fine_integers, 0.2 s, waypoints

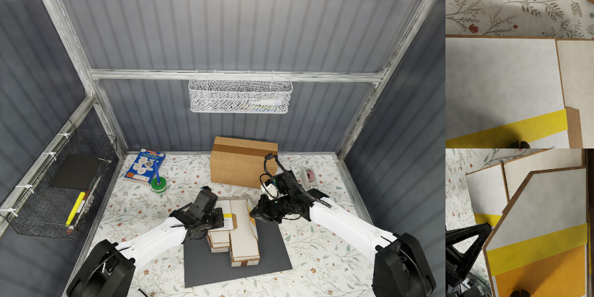R 307 -30 156, 13 67 -73, -7 -73 -68, 0. L 310 97 103, 47 -37 -80, 0 -91 42, 0. Camera -84 62 902, 69 3 -72, 4 -100 0
30675,-2976,15617,-23884,1418,-1308,0,31023,9669,10270,26302,1480,6634,0

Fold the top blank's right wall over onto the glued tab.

31426,-494,13821,-25432,2641,-1604,0,30288,10234,9305,26721,1515,6170,0
